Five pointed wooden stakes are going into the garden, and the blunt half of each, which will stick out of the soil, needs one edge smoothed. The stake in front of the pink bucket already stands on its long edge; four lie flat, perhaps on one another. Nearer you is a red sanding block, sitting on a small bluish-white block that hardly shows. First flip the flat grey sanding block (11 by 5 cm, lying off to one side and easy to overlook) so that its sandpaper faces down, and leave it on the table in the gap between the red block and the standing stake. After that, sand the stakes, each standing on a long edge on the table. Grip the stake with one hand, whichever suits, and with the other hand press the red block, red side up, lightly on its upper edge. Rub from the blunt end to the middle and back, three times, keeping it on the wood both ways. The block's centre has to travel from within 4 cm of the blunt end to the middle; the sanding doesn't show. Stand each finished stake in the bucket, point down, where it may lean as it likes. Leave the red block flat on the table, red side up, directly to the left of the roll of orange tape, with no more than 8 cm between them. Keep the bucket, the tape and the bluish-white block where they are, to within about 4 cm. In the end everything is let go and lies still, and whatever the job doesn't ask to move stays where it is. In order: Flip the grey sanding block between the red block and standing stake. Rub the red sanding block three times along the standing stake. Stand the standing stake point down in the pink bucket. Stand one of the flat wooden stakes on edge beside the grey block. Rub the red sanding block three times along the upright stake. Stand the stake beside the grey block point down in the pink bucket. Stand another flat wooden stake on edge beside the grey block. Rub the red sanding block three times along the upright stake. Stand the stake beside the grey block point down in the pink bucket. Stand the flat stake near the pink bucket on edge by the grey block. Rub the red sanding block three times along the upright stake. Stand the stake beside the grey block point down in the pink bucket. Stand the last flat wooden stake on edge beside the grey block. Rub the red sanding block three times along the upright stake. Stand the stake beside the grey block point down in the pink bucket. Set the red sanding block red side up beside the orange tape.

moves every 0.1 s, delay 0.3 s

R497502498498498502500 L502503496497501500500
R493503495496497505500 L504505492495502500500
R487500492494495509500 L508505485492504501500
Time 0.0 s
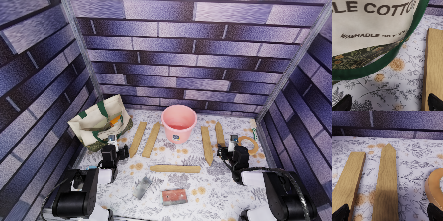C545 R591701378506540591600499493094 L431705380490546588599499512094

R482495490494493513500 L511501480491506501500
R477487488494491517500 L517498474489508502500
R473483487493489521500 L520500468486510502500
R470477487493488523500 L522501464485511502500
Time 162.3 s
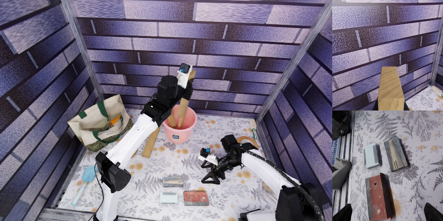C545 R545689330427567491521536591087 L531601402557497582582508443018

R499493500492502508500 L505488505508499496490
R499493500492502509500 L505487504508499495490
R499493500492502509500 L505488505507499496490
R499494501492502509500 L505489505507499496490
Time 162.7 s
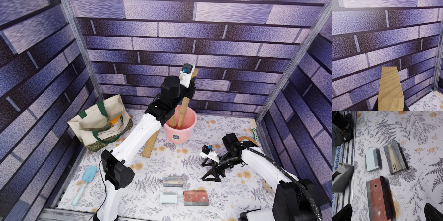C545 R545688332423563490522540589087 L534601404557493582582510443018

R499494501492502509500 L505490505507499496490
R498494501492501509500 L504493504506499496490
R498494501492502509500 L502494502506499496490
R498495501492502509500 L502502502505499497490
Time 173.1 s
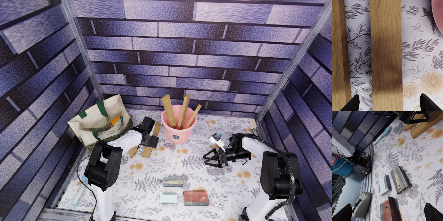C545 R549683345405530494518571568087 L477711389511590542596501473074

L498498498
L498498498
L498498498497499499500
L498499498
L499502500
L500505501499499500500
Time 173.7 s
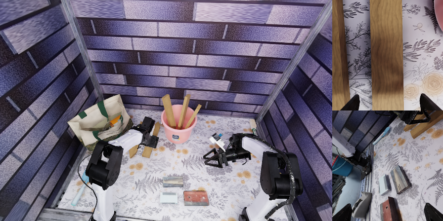C545 R549683345405530494518571568087 L478711389511591541596501473074

L502509505
L502512508
L503513511
L503511512
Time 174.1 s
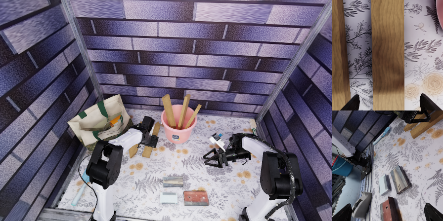C545 R549683345405530494518571568087 L477712389511591539597500474074

L503507512504500499500
L503503511504500499500
L502503511504500499500
L502505510
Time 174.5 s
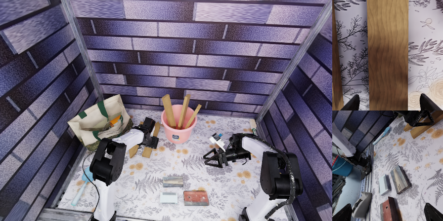C545 R549683345405530494518572568087 L478717390510592537597500474074

L502506509
L502504508502500500500
L501502507
L501499506
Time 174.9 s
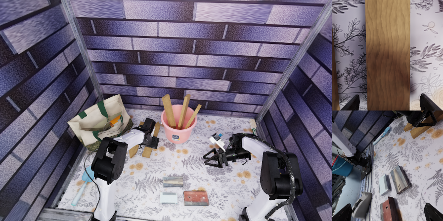C545 R549683345405530494518572568087 L478719392510592538597500474074

L501498505
L501498505
L501498505
L501498505
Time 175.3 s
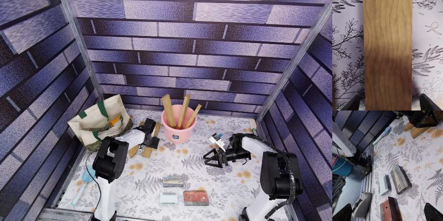C545 R549683345405530494518572568087 L478720393510592538597500474074

L500499504
L500500503
hold
hold
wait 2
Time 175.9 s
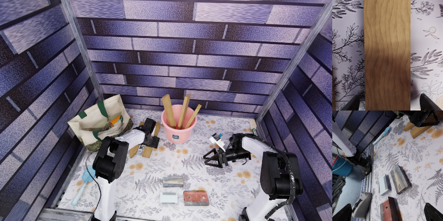C545 R549683345405530494518572568087 L479720394511591539597500474074

hold
R500499500
L500500499
R500498501 L499500498499500500460
R499497501 L499499498499500500460
R499495502 L498496495499500500474
R499493503 L497493492498501500483
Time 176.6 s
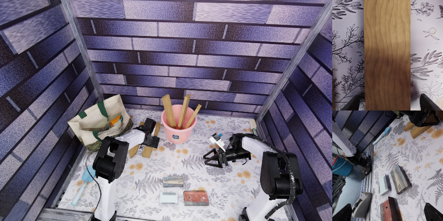C545 R549683345405530494518572568087 L479720394511591540597500474065

R499492504 L494485487498501500483
R498490505500501500500 L491477482498502501483
R498490505 L485468473500505502490
R498490505 L482460468502508502490
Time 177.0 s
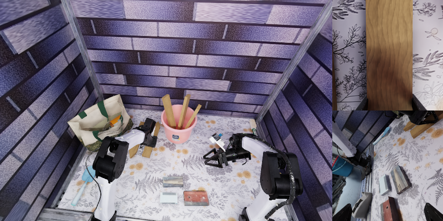C545 R549683345405530494518572567087 L478720394510591540597500475048

R498491505 L487464476503507501490
R498491505502499500496 L486465478505510501490
R497491504 L484469474506513502490
R497491504 L483474471505513503490
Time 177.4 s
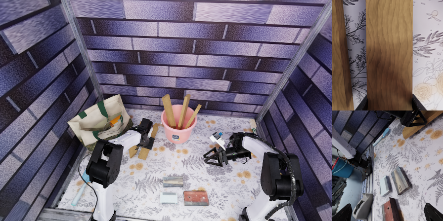C545 R549681346405530494519573566087 L473714388510592538596501472048

R497493502 L482471471507514503490
R497493502 L482470472509516503490
R497493502 L479473467509518503490
R496492503 L479472466510520504490
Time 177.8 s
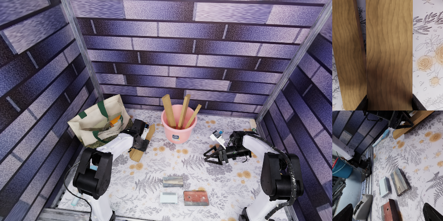C545 R549680347405530495519572567084 L467707380511591540593504464048

R496491503 L481472466511521504490
R496492503 L489477472510519503490
R496492503 L494480474510520504490
R496492503 L498481475511522505490
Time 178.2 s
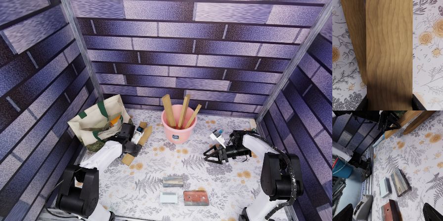C545 R549679347405530495519572567084 L458700371514588545587510452048

R496491504500500500494 L504482477512524505490
R496491505500500500494 L509481480513525506490
R495491505500500501495 L516483484513526506490
R495491506 L519486485513527506490
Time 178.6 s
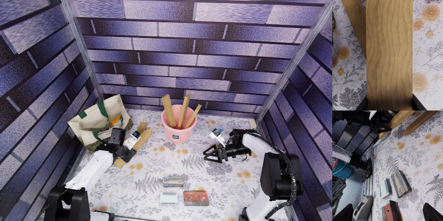C545 R548678348405531495519572567082 L454695364518585550577519439048

R495491506 L521486486513527506490
R495490507 L522484487515527506490
R495490508 L526482490516527505490
R494490508 L529482492516526505490
